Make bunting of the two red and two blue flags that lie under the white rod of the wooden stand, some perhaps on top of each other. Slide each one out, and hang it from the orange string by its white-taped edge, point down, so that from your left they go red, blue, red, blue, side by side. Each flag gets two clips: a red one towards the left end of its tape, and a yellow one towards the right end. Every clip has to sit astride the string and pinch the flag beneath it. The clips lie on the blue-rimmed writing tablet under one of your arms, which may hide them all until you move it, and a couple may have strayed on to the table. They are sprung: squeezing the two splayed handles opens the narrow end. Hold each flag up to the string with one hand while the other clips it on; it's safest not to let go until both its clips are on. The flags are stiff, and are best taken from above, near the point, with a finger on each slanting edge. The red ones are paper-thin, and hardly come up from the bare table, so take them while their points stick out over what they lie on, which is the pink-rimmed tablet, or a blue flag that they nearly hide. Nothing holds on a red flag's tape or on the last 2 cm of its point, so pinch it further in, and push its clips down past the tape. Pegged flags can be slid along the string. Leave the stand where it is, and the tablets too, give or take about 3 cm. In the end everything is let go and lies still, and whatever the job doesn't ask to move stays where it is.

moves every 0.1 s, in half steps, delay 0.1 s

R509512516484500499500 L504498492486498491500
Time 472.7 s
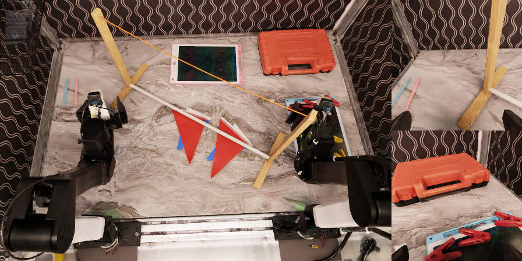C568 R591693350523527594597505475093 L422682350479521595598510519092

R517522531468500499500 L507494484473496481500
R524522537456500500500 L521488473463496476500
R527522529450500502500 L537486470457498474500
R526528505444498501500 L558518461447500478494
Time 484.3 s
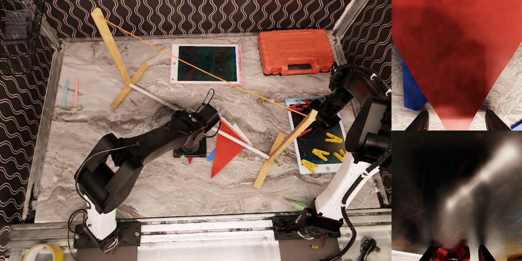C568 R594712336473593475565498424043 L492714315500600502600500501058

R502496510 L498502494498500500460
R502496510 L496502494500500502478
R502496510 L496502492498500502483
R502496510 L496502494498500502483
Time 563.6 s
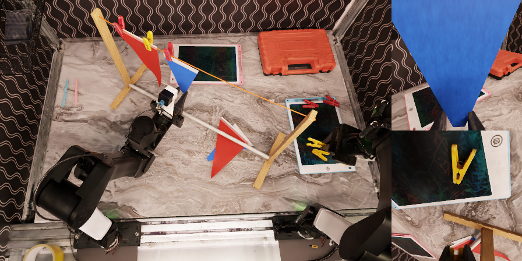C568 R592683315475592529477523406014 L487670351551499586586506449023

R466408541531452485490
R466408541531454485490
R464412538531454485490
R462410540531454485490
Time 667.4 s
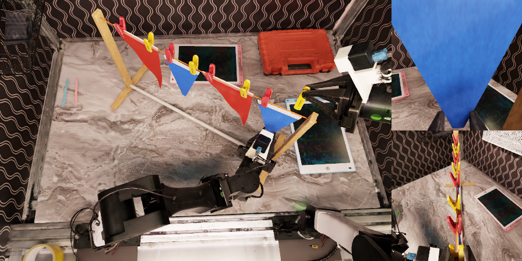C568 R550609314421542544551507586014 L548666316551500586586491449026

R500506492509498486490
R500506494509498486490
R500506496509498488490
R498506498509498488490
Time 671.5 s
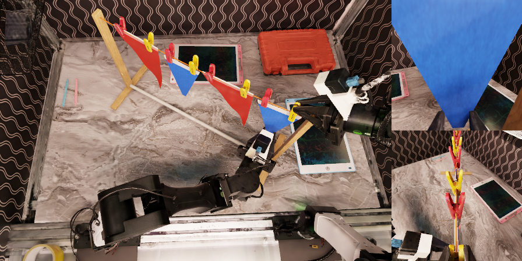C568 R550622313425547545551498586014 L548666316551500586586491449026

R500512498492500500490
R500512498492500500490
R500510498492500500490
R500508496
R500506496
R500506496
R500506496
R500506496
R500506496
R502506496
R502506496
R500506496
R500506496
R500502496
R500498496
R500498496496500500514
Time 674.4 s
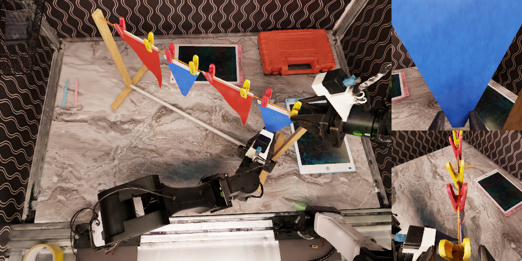C568 R551624312426551543551503586042 L548666316551500586586490449026

R498490504508498502500
R496492500
R496494498
R496496496
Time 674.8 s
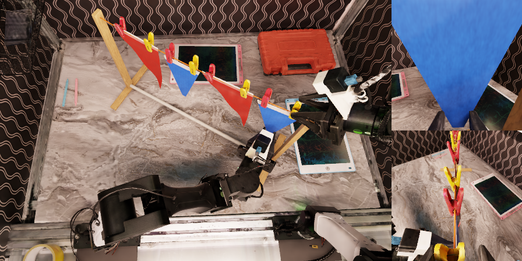C568 R551623313426550545551499586042 L548666316551500586586490449026

hold
hold
hold
hold
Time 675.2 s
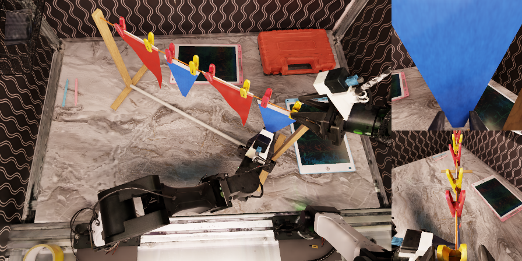C568 R550622312425549544551499586042 L548666316551500586586490449026

R508472500504500510500 L500500500500500500518
R514442501511500523500 L500500500500500500518
R514438501513500523500 L500502500500500500511
R512430511513496523500
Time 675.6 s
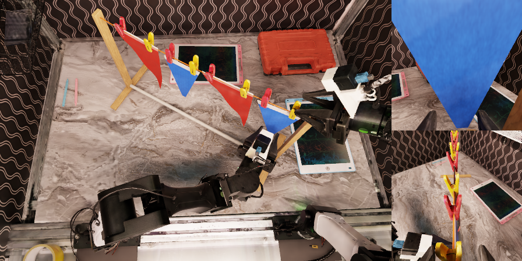C568 R552618313423543547552501585042 L548666316551500586586490449043

R513428525513494521500
R511442525509496514500
R511460533506494510500 L481498475
R510470539502496506500 L464496450
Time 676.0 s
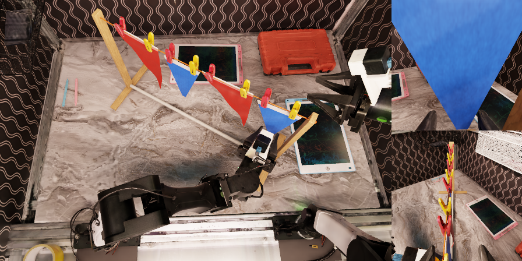C568 R554608317419533549552500586042 L548666316551500586586491449043

R514460543504498504500 L451490430
R511468529 L467476442502500494500
R505486514 L460468450502498492500
L448474458502496494500
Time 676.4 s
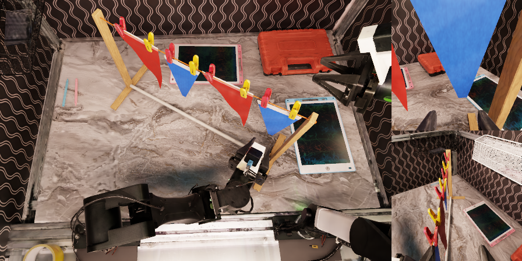C568 R556604324418530548551500586042 L542666306553501585585491447043

L436480457
L454480466
L463480470
L465486476
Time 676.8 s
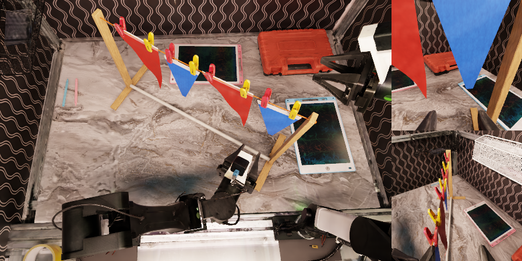C568 R556604323417530548550501586042 L534663302552500586585491449043

L463492476
L469490479
L477492483
L481496485
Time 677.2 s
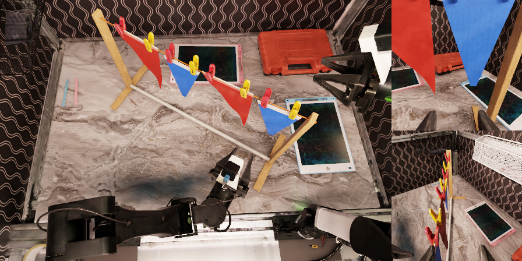C568 R556603323418530548550501586042 L528661299551500586585490449043

L483498485
L483498485
L483496485
L485498487
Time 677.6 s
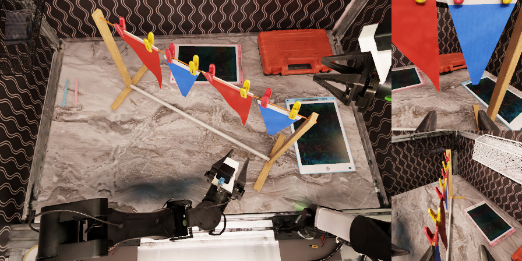C568 R556603323418530548550501586042 L526660298551499586586489449043

L488500489
L494504492
L498506494
L498506494
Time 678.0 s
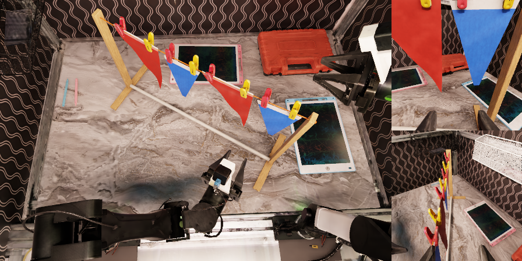C568 R556603323418530548550501586042 L524660297551499586586489450043

L498506494
L498506494
L498504494
L498504496
L500502498
hold
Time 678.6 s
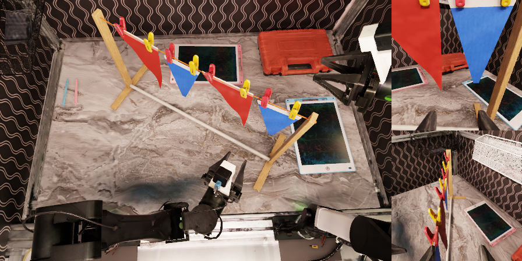C568 R556603323418530548550501586042 L524660296551499586586490449043

hold
hold
hold
hold
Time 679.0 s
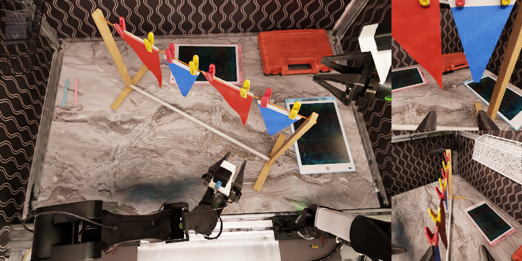C568 R556603323418530548550501586042 L524660296551499586586491450043

hold
hold
hold
hold
